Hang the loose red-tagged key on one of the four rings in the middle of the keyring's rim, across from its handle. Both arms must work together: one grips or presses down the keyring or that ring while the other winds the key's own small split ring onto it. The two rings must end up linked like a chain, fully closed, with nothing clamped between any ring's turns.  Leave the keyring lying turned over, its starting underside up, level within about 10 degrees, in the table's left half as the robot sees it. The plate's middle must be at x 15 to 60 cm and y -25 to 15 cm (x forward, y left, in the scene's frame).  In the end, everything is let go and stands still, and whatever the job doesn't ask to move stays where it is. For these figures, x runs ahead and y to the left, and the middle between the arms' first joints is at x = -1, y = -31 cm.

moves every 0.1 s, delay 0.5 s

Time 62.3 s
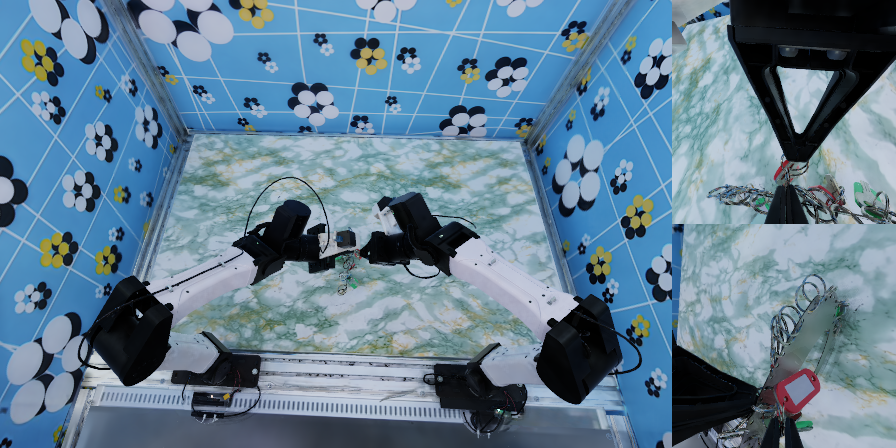C560 R515693339438575522579559517003 L509692341583552520506527404001

R501507496496499498500 L503497496501504498500
R501507496496500498500 L503497496501504498500
R501507496497500498500 L503497496501504498500
R501507496497500498500 L503497496501504498500
R501508496495498498500 L503497496505507499500
R501509496494497498500 L503497496509510501500
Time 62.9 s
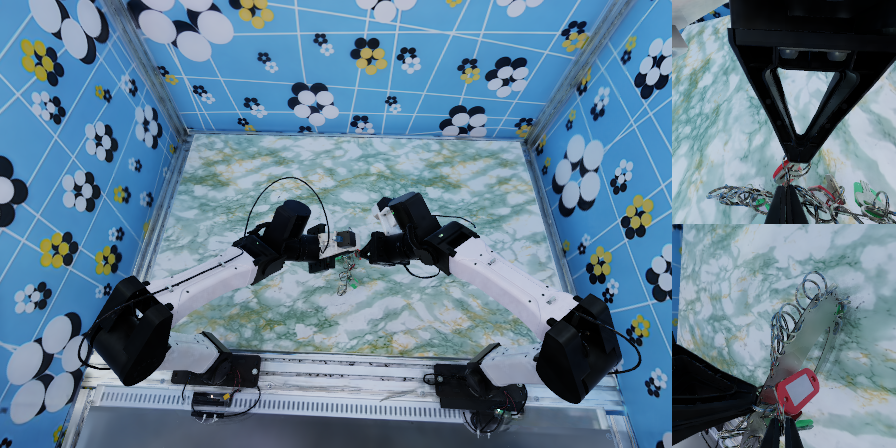C560 R514693338438576522579559517003 L509692341583552520506527404001

R501510497492496497500 L503497496512513502500
R501510496492496497500 L503496496514514502500
R501509496491495497500 L504495495515515502500
R501509495491495497500 L504494494516516502500
R501509495490494497500 L505494494516516502500
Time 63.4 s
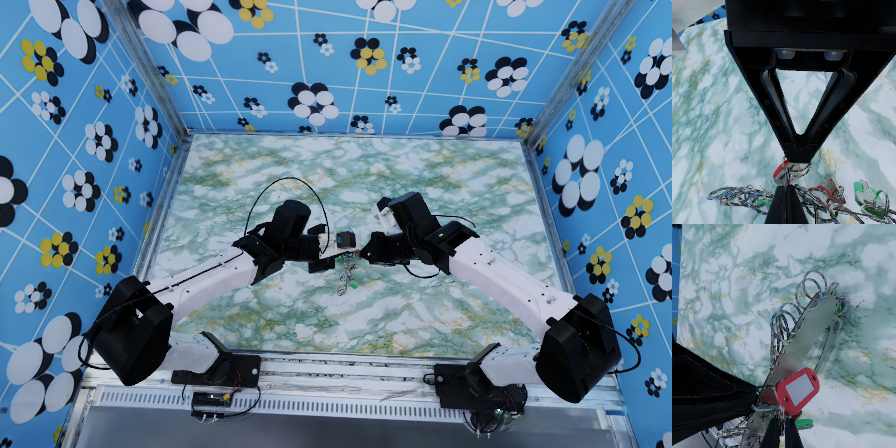C560 R514693338438576520579559517003 L509692341583552519503530405001

R501509496490494496500 L505493494516517502500
R502509495492495497500 L505493494511514500500
R503509493494497497500 L505493493507510499500
R504509492495498498500 L506493492504508498500
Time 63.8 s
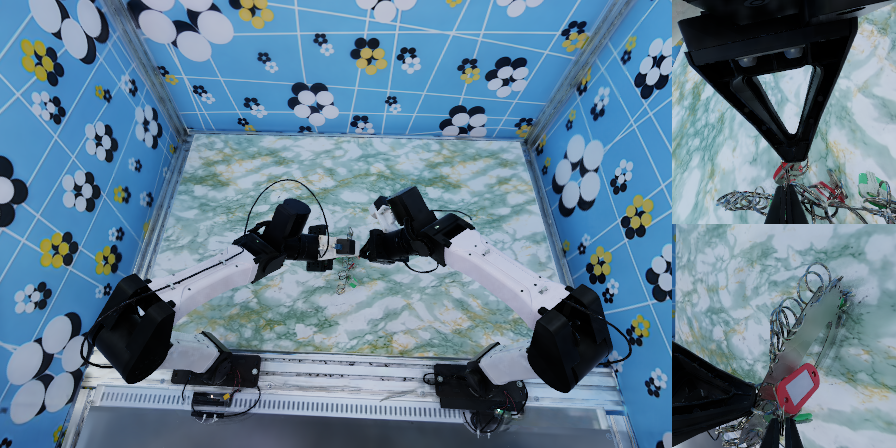C560 R514694339438578513578560517003 L509693341583553518493542410001

R504509492496499497500 L505493493502506498500
R504509493496499497500 L505493493501506498500
R504509493496499497500 L505493493501505497500
R504509493496499497500 L505493493500505497500
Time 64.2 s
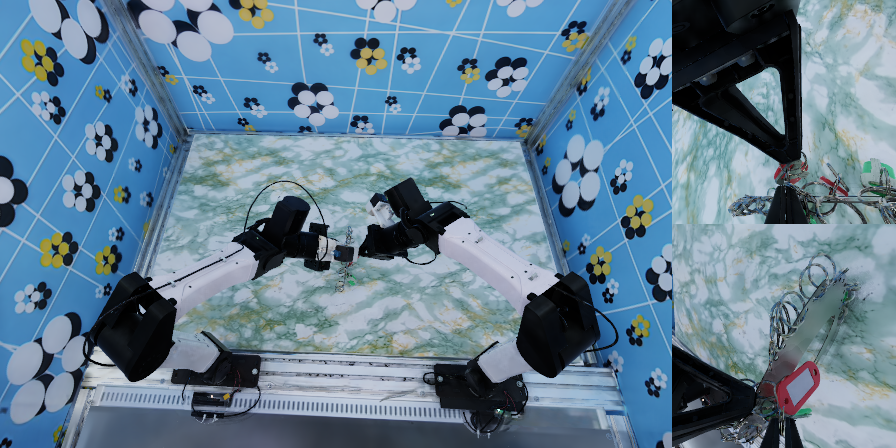C560 R513694340438578507578560517003 L508693342583554517483552416001

R504509494496500497500 L505493494500505497500
R504503498498500499514 L502497497500502499500
R504498501500500500511 L500499500500500500500
R505498504501501499507 L499502499
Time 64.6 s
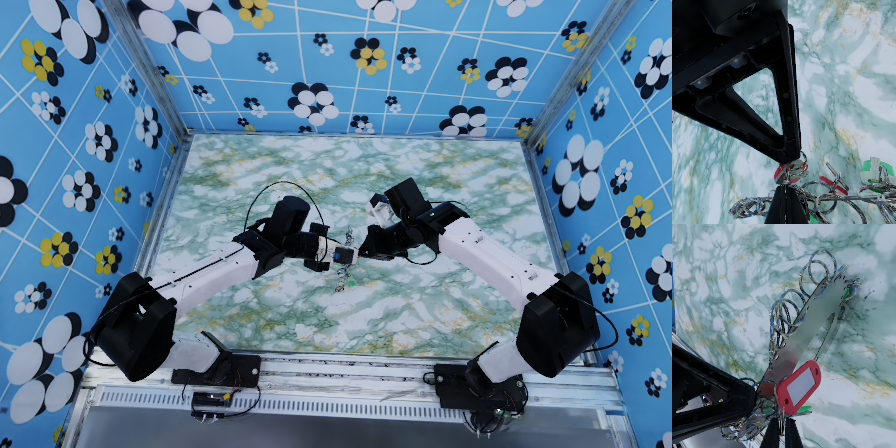C560 R513694339438578507578560518003 L508693341583554516482553417001

R512498509503504496500 L495514493493499503500
R516497511505506494500 L493521489489498505500
R517498512505506493500 L493522487489498505500
R519497512506508493500 L493522487485496504500
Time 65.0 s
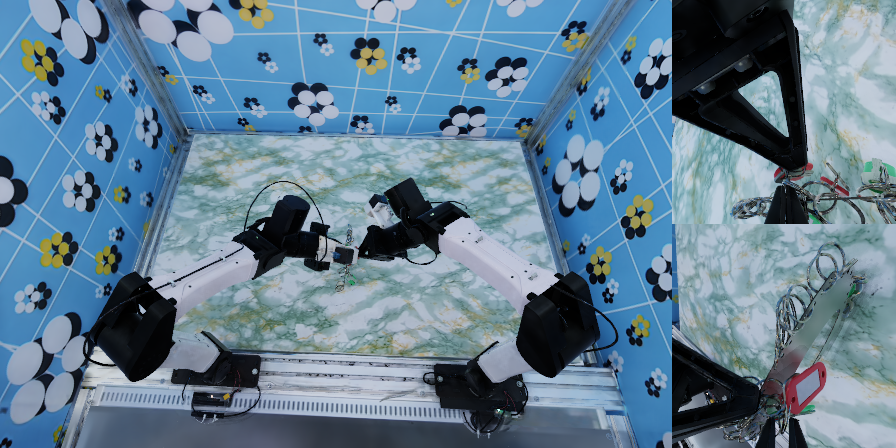C560 R512693337435576503575564519015 L510689343585550518484557420001

R520496512508509494500 L492522487481493503500
R520496512508509494500 L492523487481493503500
R520500512508511493500 L492524486478491502500
R519508513508512492500 L492524486476490502500
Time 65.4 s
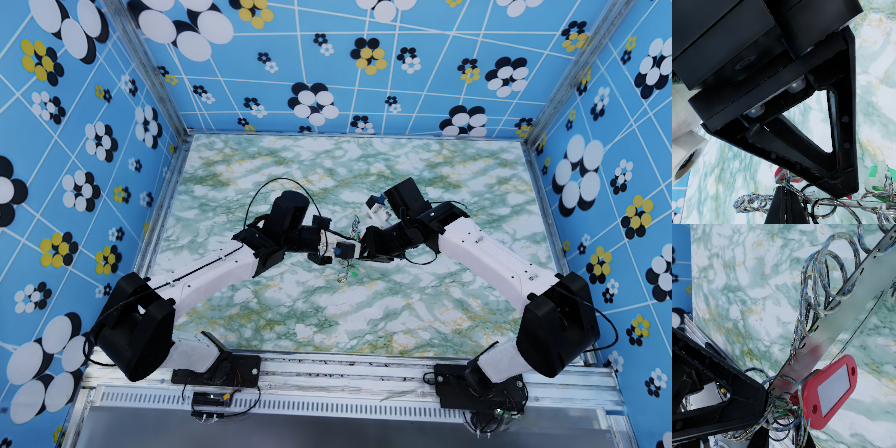C560 R511691336433574501573566519015 L511687344586547520486560421001

R519512514508514492500 L492525485474488501500
R518512515509515492500 L492525484473488501500
R516509516510515493500 L491526483473487501500
R515508517510515493500 L490525484472487501500
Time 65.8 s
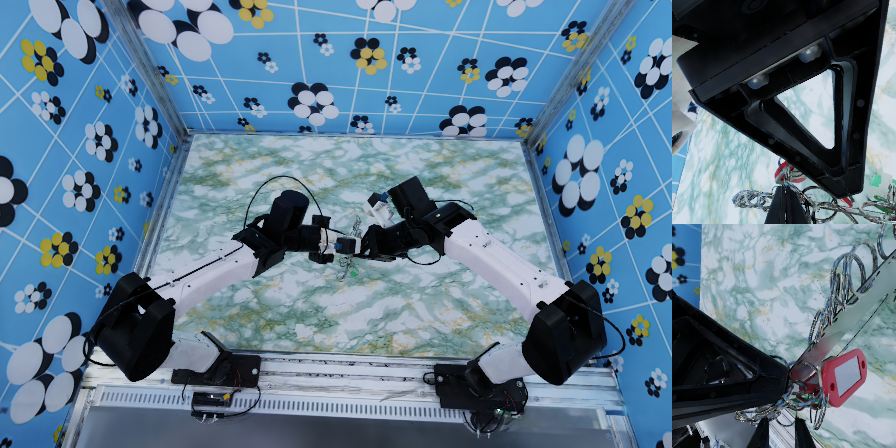C560 R511687336431572504571567522015 L511686345587546521492554416001

R515508519510516493500 L490525484473486501500
R515508519510516493500 L490523484473486501500
R515508519511517493500 L491523484473487501500
R516507519511517494500 L490523485473487501500
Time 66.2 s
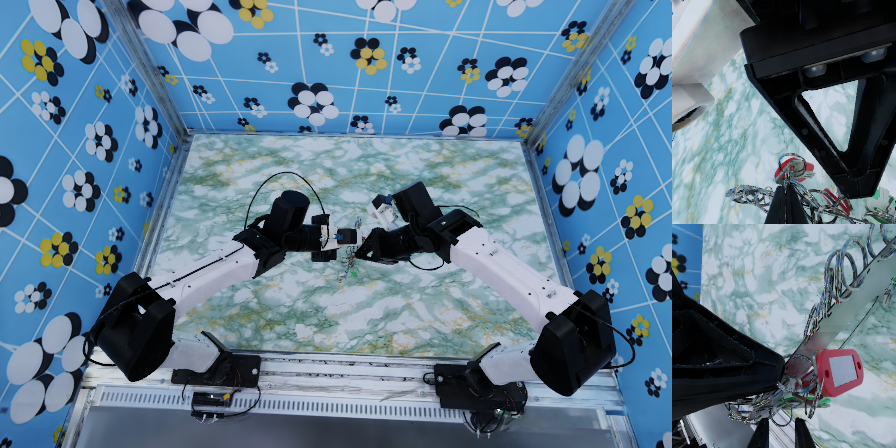C560 R513687335431572509572566521015 L512685345587544522503539408001

R516507520512517494500 L489524486473486501500
R516507521512517495500 L489525486473486501500
R515507522512517495500 L489525486474485502500
R514506522512518496500 L489525486474485502500
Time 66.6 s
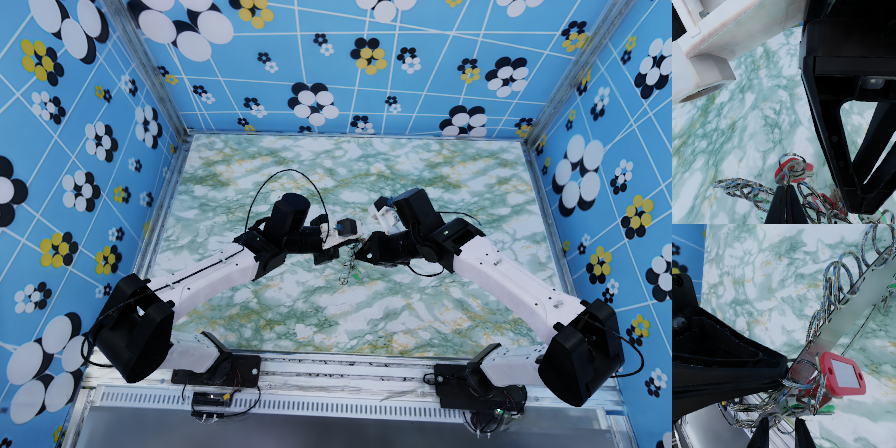C560 R512687334432571515573565521015 L512685344587544523514522403001

R514504523511517496500 L489525486479489503500
R514503523509515495500 L488526487483492505500
R515503523508514495500 L488527487487495506500
R515504522507513495500 L488526486489497507500
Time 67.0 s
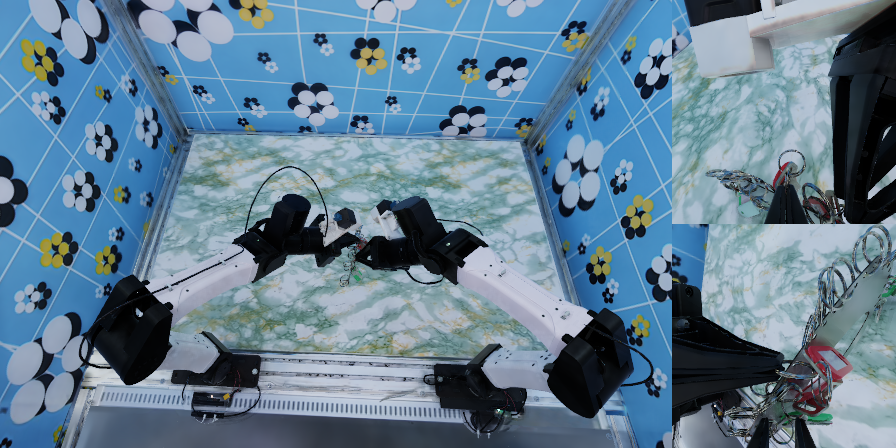C560 R513688334432570523574564521015 L512685344586544525528501404001

R515504521507513495500 L489526486491498507500
R514504519506511495500 L489526486491498507500
R513503516505510495500 L490525487492498507500
R510503513504507496500 L492520490493499506500
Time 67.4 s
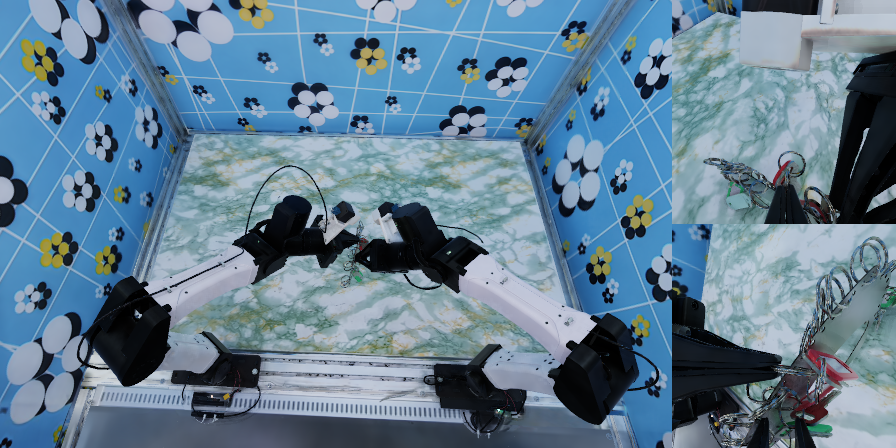C560 R513688334433569527574564520015 L512685344585545527533492406001

R508503509503505496500 L494514494495499505500
R506502506502504497500 L496509496496500503500
R504501504501502498500 L497505497
R503501502 L499502498
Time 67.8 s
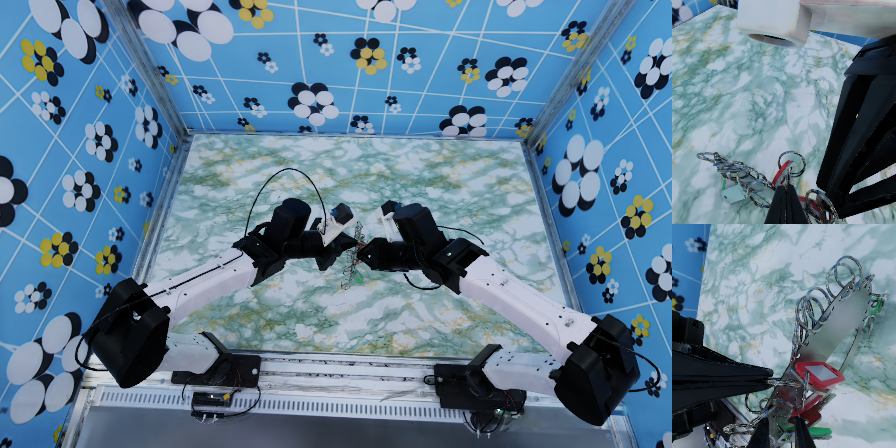C560 R514689337436569533576562518015 L511688342584547526535490407001

hold
hold
R499501498
R499501498
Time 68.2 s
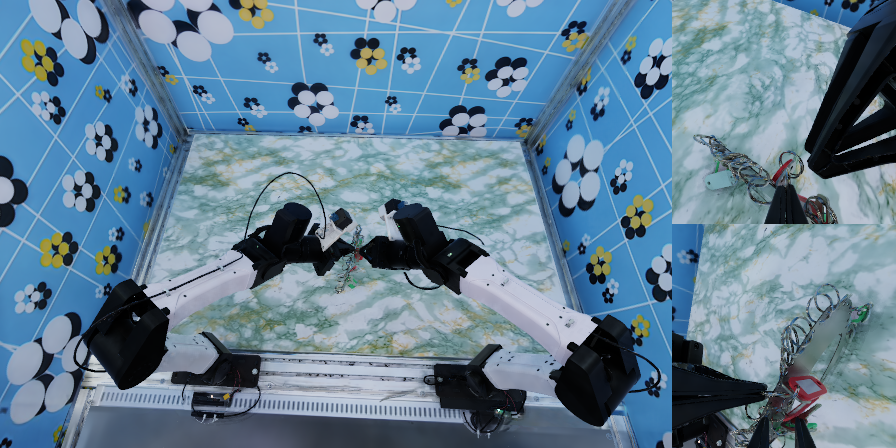C560 R516689339439570538579560516015 L509691341582552525536487408001

R499500498
R500501498
hold
hold
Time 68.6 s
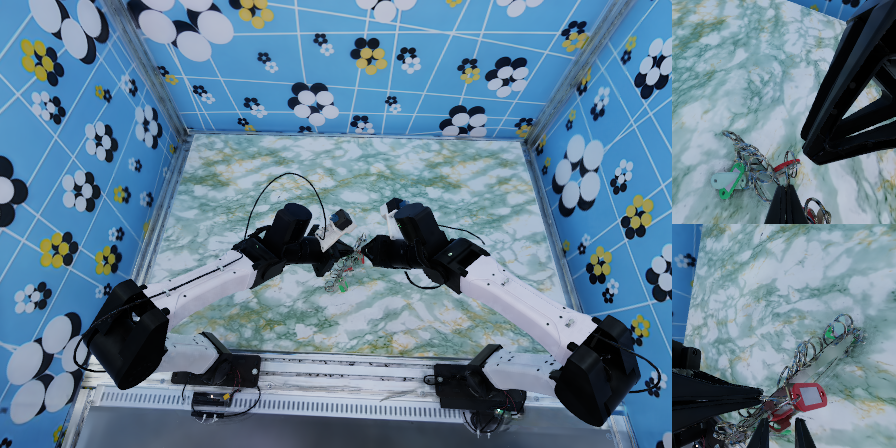C560 R516689339440570538579559516015 L509691340582552525536487408001

hold
R500500499493503500500
R500499500486507500500
R500497501480511501500
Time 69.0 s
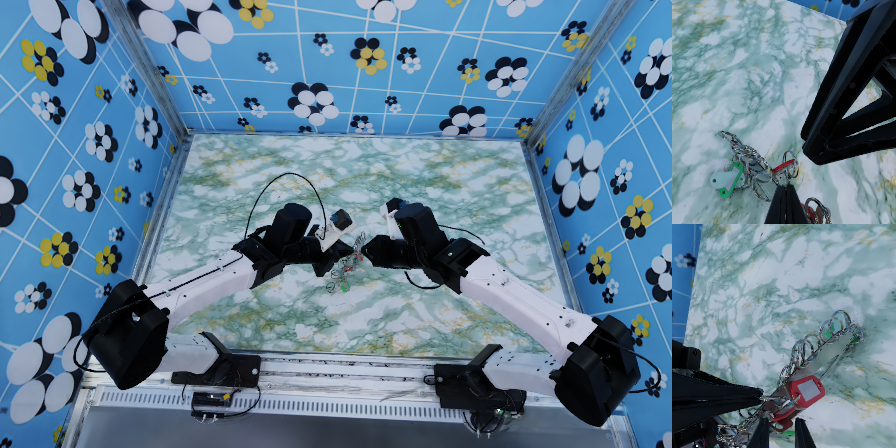C560 R516689339440570538579559516015 L509691340582552524536487408001

R498495504477513502500
R499498502475513502500
R500501500474513502500
R500502499473514502500
R500501498473514502500
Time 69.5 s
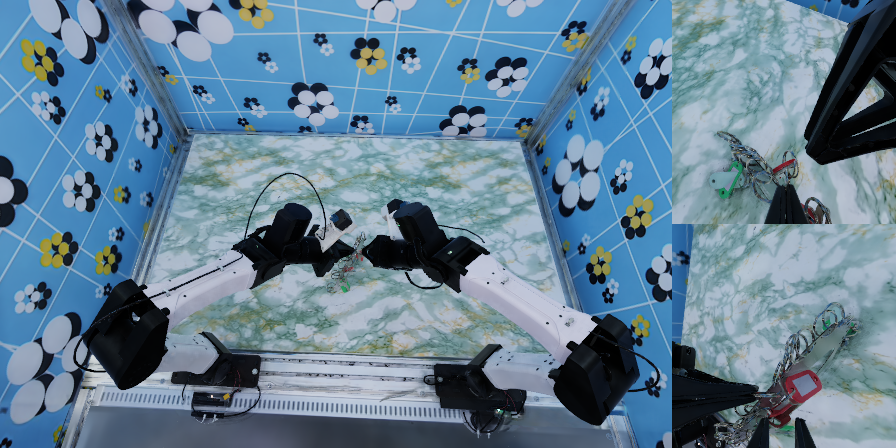C560 R516689339442574534580560505015 L509691340582552524536487408001

R499501498473514502500
R499501498472514502500
R499502497472514501500
R499503497472514501500
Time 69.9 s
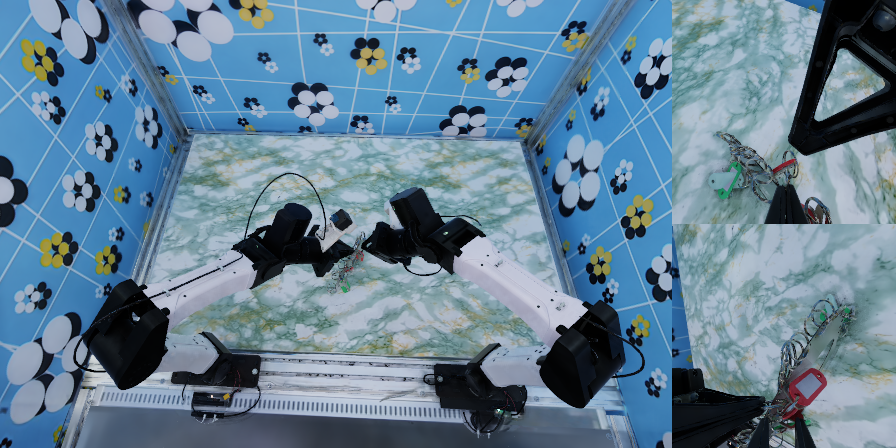C560 R517688341444579525577561482015 L509691340582552524536487407001

R499503496472514501500
R500504496471514502500
R499504496471514502500
R499504495471514502500
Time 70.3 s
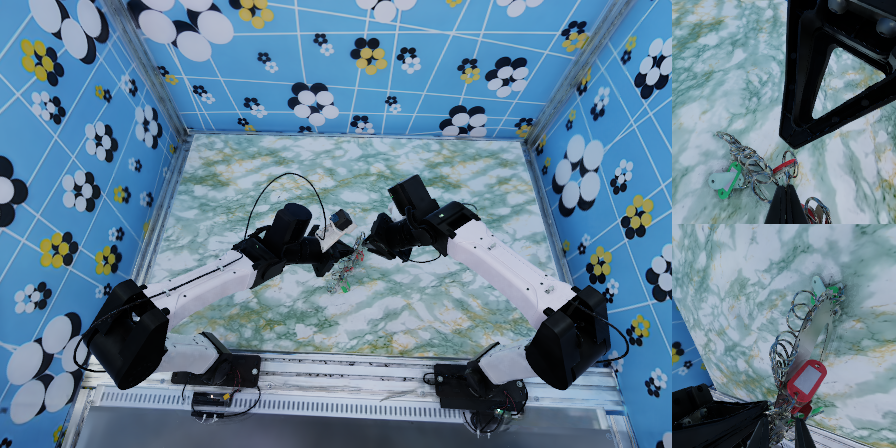C560 R517688342444582516573557462015 L509691340582552524536487407001

R498503494471513501495
R498502494471513501495
R497503494478510501500
R497503492484507501500
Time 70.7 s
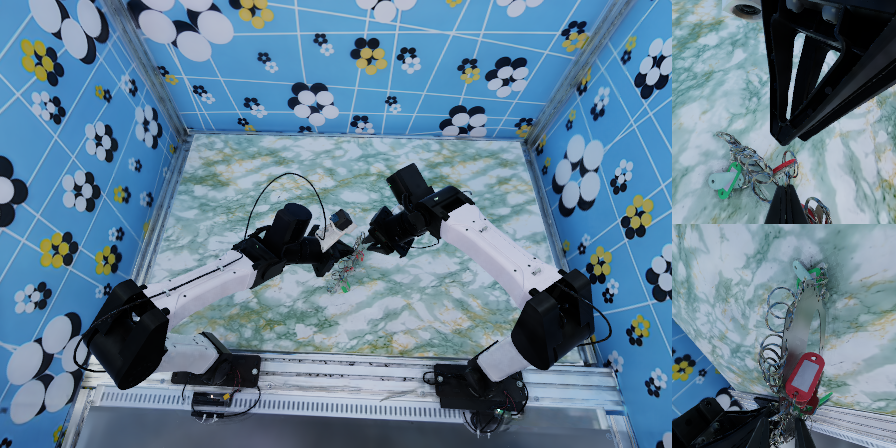C560 R517689344444582503564546438015 L509691340582552524536487407001

R498502492489504501500
R498502494491502500500
R499503494492502500500
R499503495493502500500
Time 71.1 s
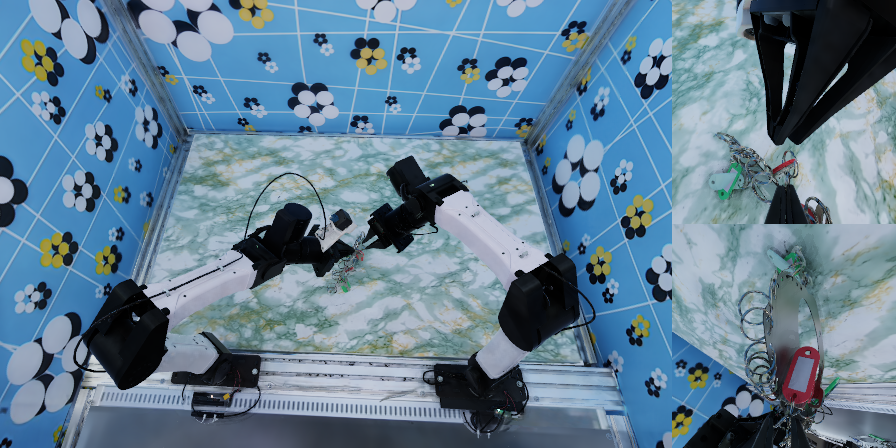C560 R516690344442581493556534425010 L509691340582552524536487407001

R499503496493501500500
R499503496494501500500
R499502498496501499500
hold
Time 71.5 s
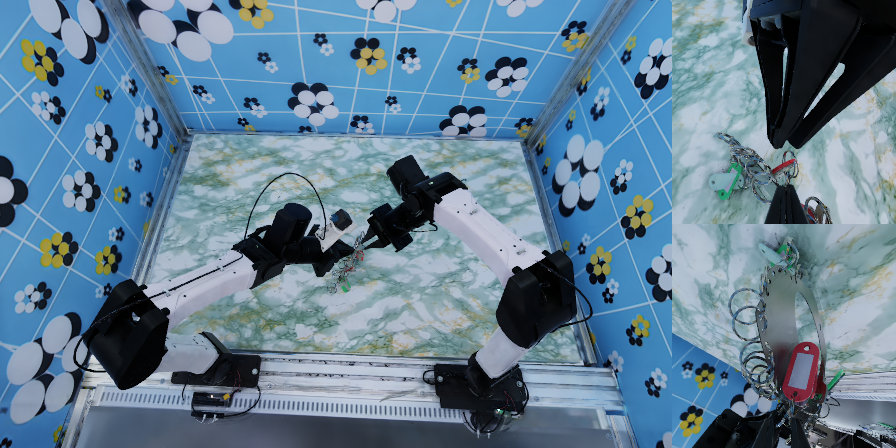C560 R516690344441580492554532422010 L509691340582552524536487407001

R500497500
hold
hold
hold
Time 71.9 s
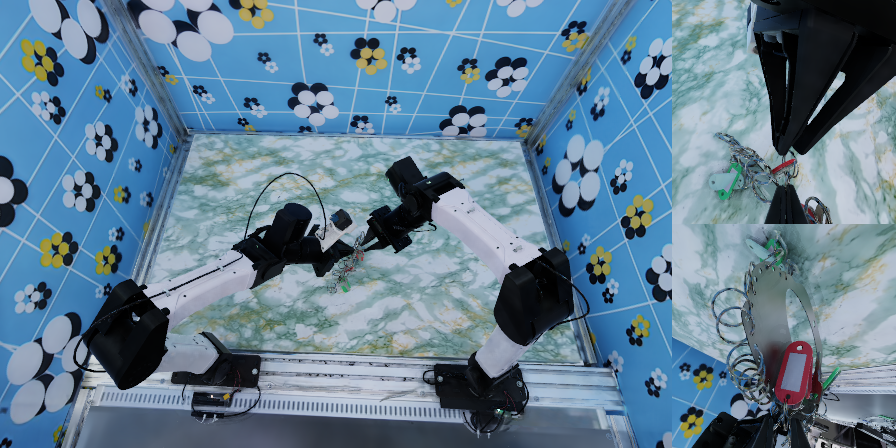C560 R516691342441580488553528420010 L509691340582552524536487407001

R499500499
R498501498
R497502498
R497503498
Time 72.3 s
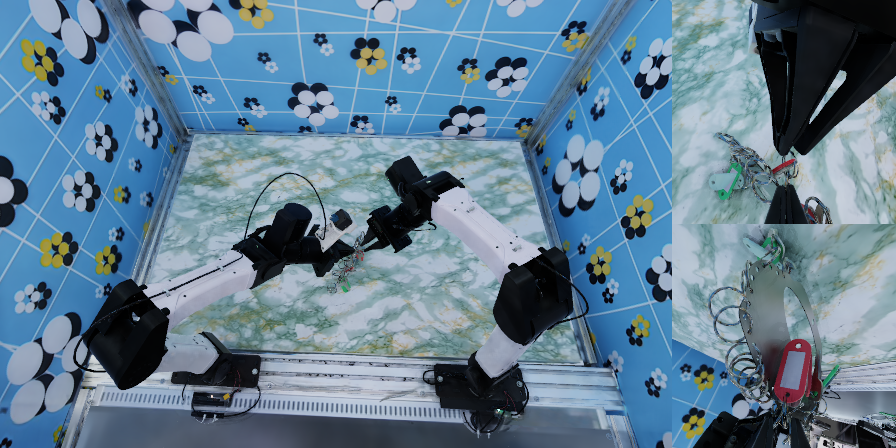C560 R516691342441580488553527420010 L509691340582552524535487407001

R498503498
R498503497
R498503497
R498503497
R499503497
R499503497
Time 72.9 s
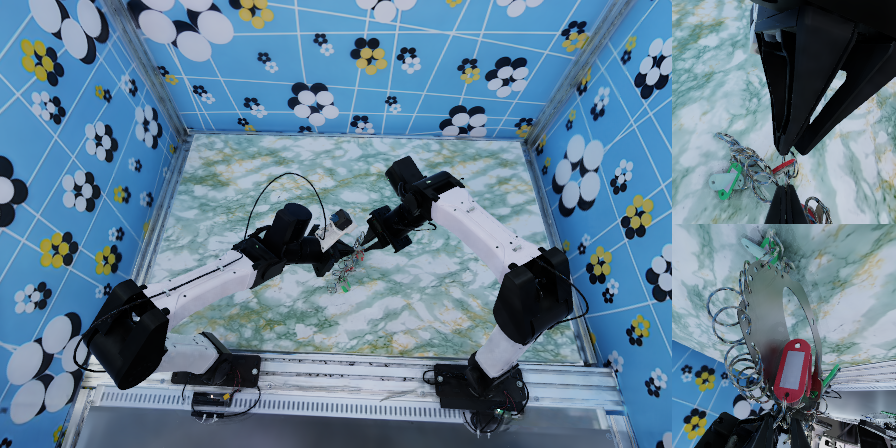C560 R516691342441580488552527419010 L509691340582552524536487407001

R499503497
R500502498
hold
hold
R501498501
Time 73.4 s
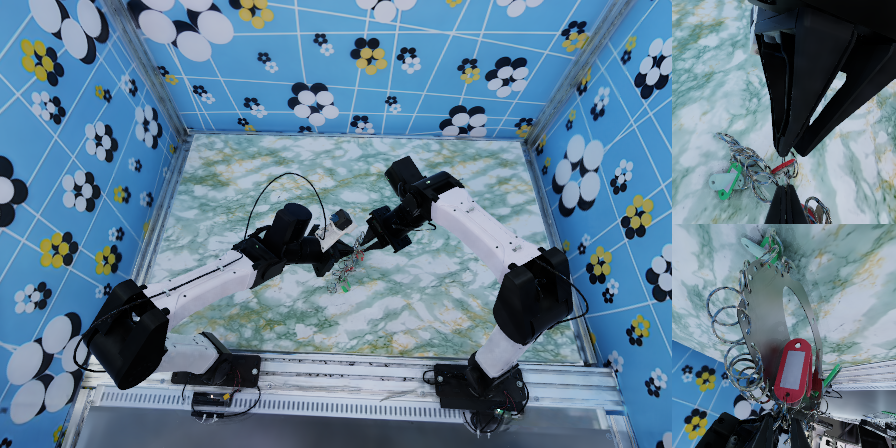C560 R515691342441580488552527419010 L509691340582552524535487407001

R501498500
hold
hold
hold
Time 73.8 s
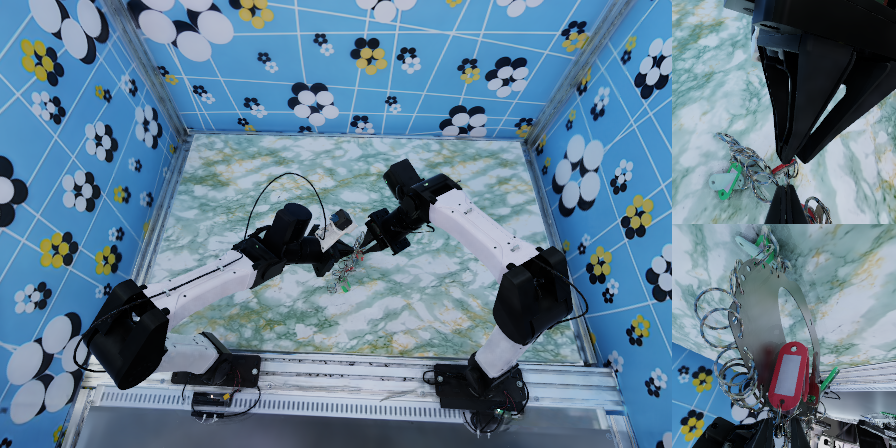C560 R515692342441580487553527419010 L509691340582552524535487407001

hold
hold
R499500499
R498500499
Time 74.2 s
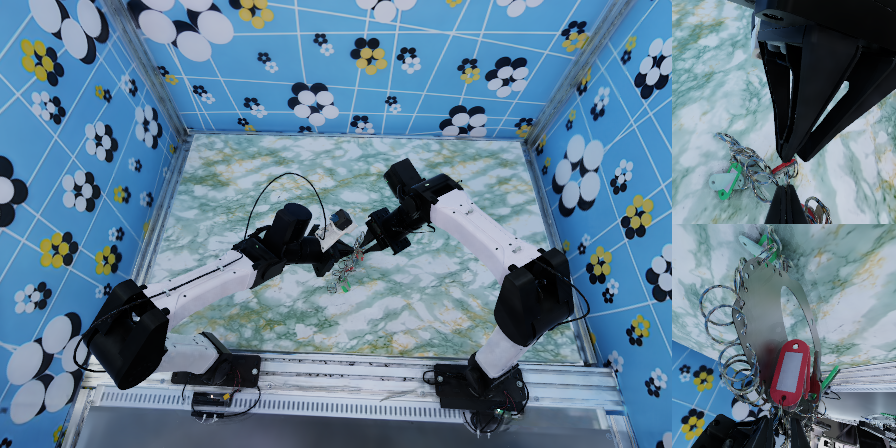C560 R515691342441580488553527420010 L509691340582552524535487407001

R498500499
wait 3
R499500501500500501495
R499500501500500501495
R500500500
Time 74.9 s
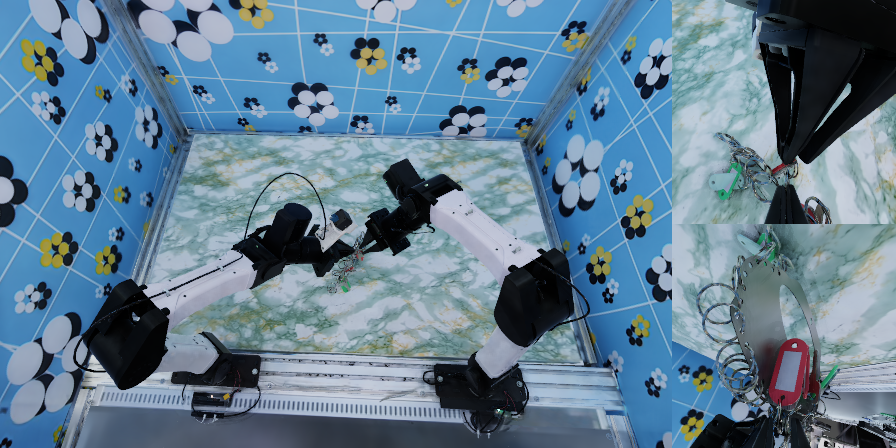C560 R515692341441580488553527420010 L509691340582552524535487407001

hold
hold
hold
hold
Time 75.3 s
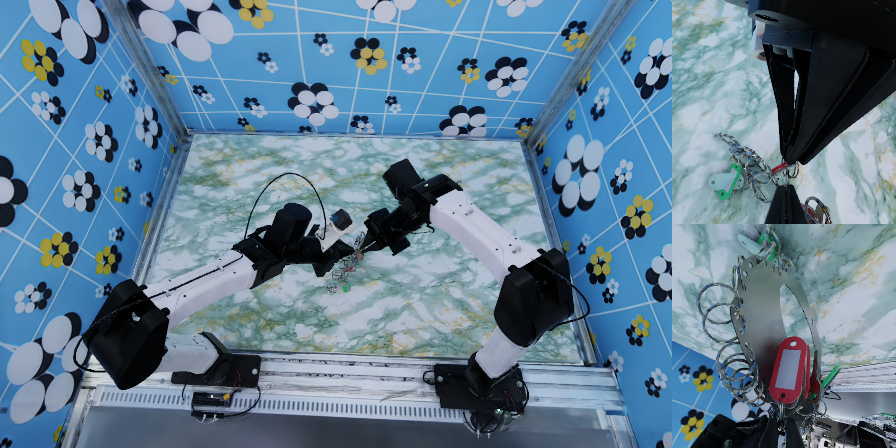C560 R515692341441580488553527420004 L509691340582552524536487407001

hold
hold
hold
R500499500505495501500
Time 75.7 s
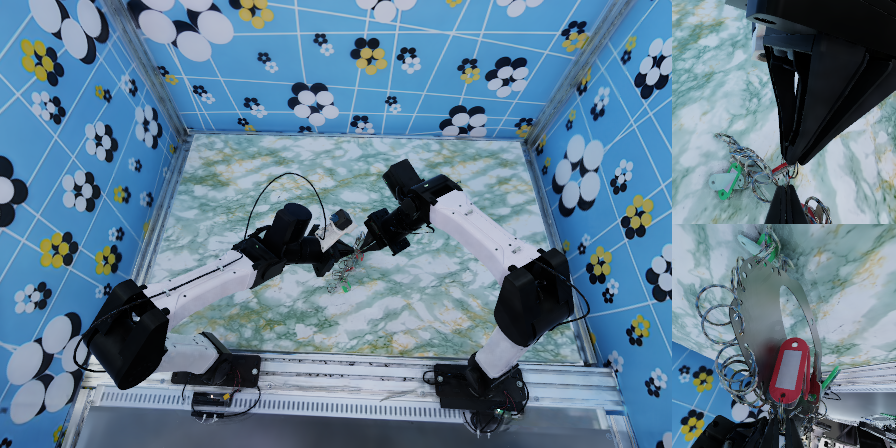C560 R515692341441580488553527420004 L509691340582552524536487407001

R500499500510490501500
R500498500514485502500
R500498500517482502500
R500499500519481501500
R500500500520481501500
R500500501521480501500
R500500501521480501500
R500500502521480500500
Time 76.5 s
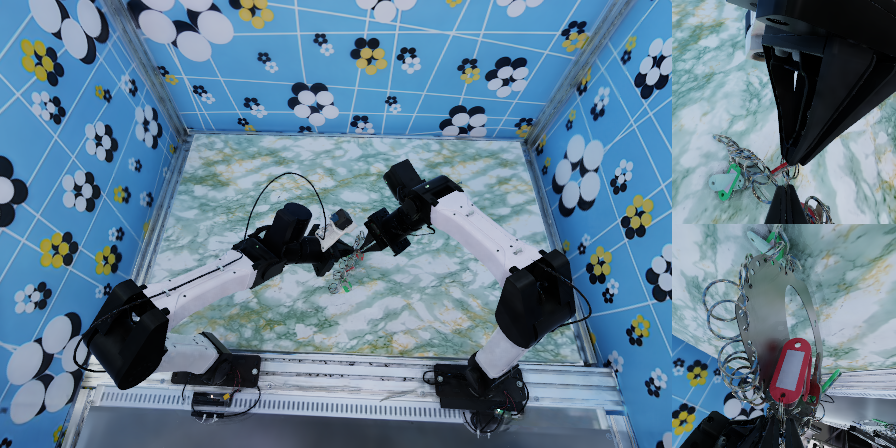C560 R515691341440580489559535427004 L509691340582552524535487407001

R500500502522480500500
R500500502522480500500
R500500503522480501500
R500500503522480501500
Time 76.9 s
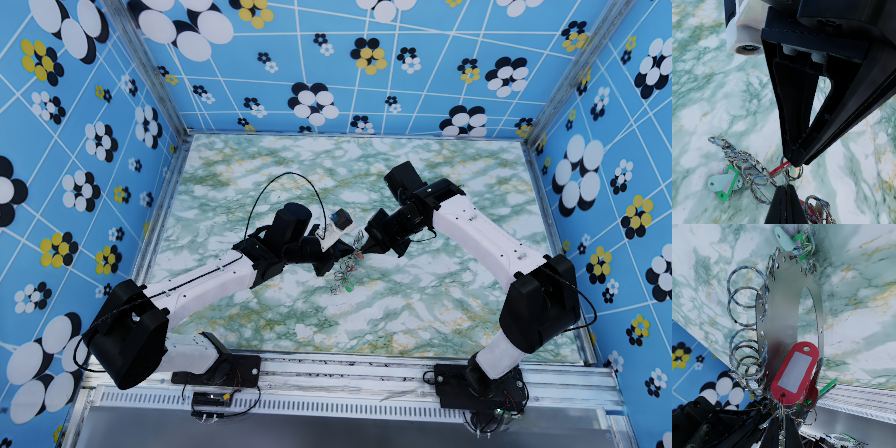C560 R515691341440580493570548448004 L509691340582552524535487407001

R499500503522480501500
R499500504522480501500
R499500504522481501500
R499499504522481501500
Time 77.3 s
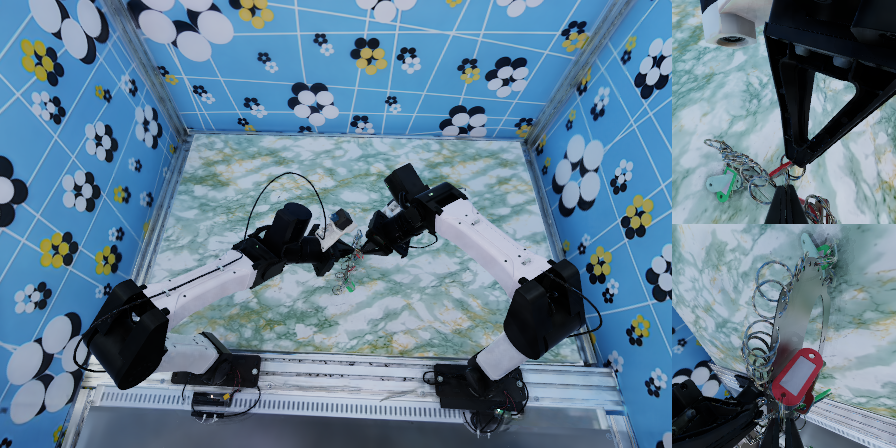C560 R515691340441580496577555467004 L510691340582552524535487407001

R499499504522481501500
R498499504517485500500
R498499504512490500500
R498499504508494499500
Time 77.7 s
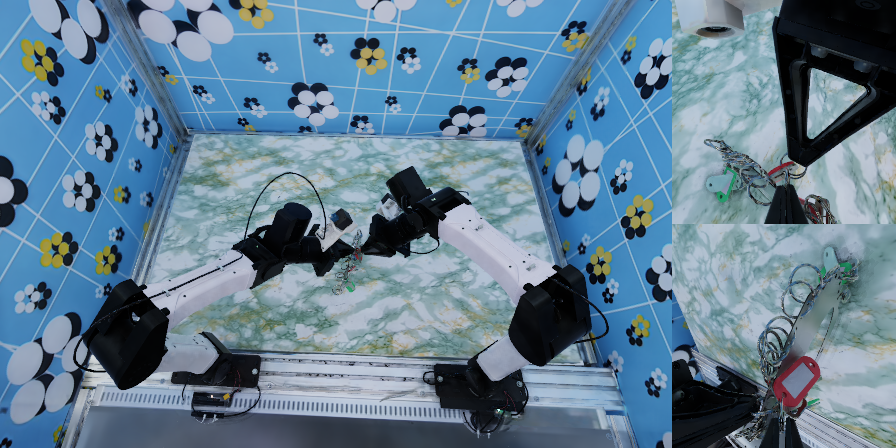C560 R515691340439580500579560493004 L510691340582552524535487407001

R498499504507496499500
R498499504506497499500
R498499504505498499500
R498498503504498500500
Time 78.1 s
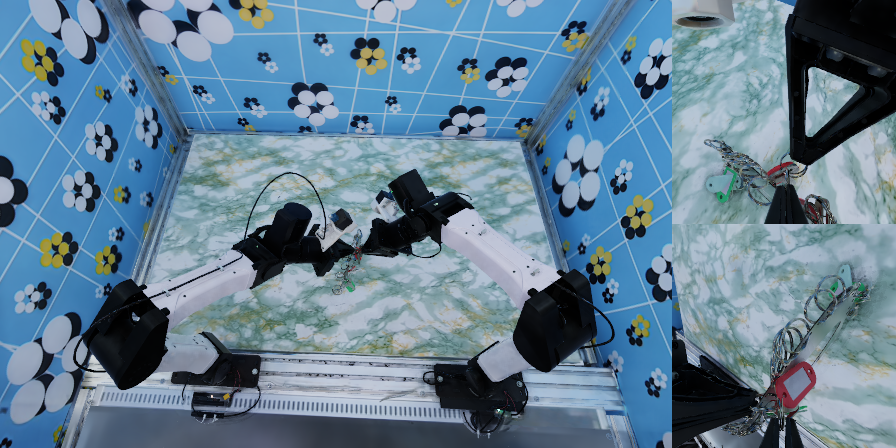C560 R516691340439579502579561510004 L510691340582552524535487407001

R498498503503499500500
R499498502
R499498502
R499498501
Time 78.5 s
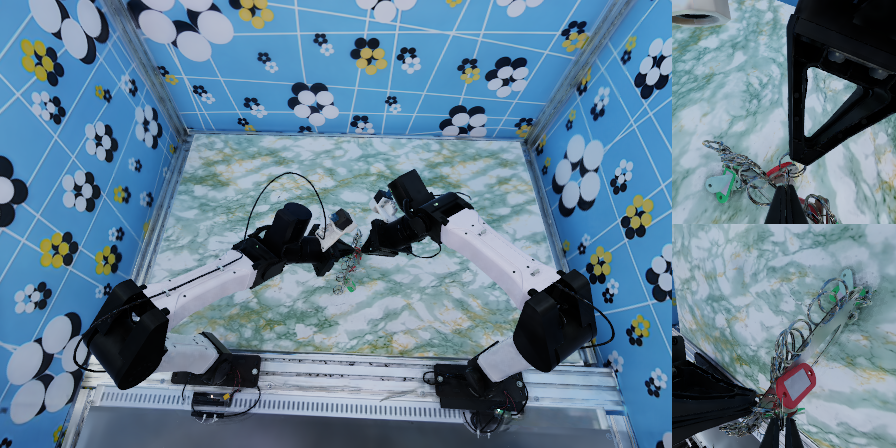C560 R515691340439580503579560514003 L510691340582552524535487407001

R499498501
hold
hold
hold
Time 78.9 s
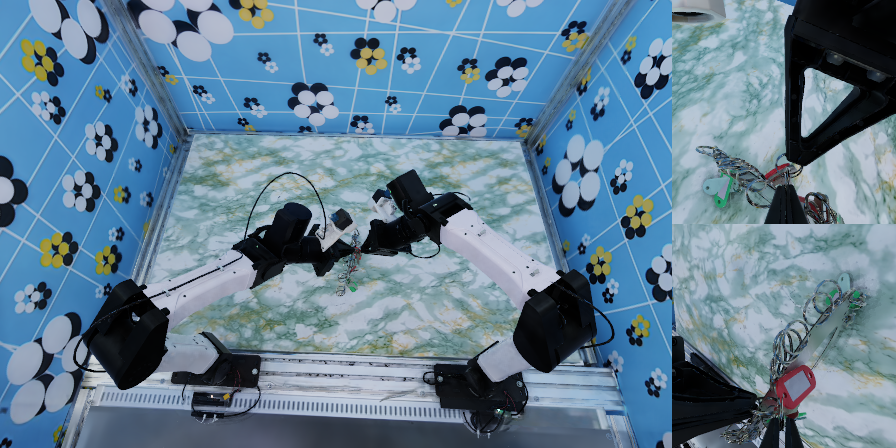C560 R515691340440580504579559516003 L510691340582552524535487407001

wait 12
R500499499499500501506 L500501499501502500500
R500499498499500501506 L500501499502504501500
R500500498503503502505 L500501499499502500500
R500502498506505502500 L501501498496500499500
R501505497509507502500 L501500498493498498500
R503511499509509500500 L501500498491496497500
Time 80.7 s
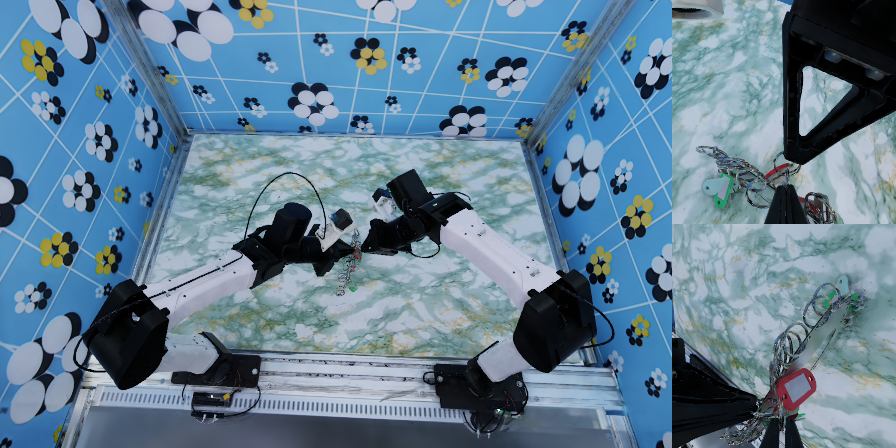C560 R515691341440580505579559516004 L510691340582552524535487407001

R504515503509511500500 L501501498490495497500
R504515506510512500500 L501500498490494497500
R504514507510513500500 L500500498490494497500
R504511508511513500500 L500501500490493498500
